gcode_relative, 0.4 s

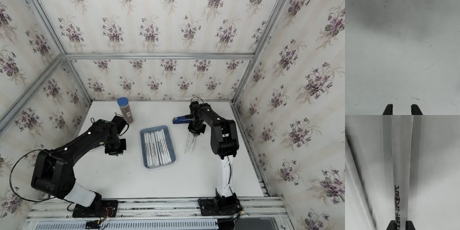R 402 -220 35, -2 -1 -100, -35 -94 1, 7. L 247 221 92, -1 0 -100, 21 -98 0, 16. Camera -128 -52 861, 64 -2 -76, -2 -100 1

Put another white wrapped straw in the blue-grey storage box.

T1 G91 G1 X-27.5 Y98.8 Z17.3 A0.0 B0.2 C16.4 S5.2
T2 G91 G1 X0.0 Y0.0 Z0.0 A0.0 B0.0 C0.0 S16.6
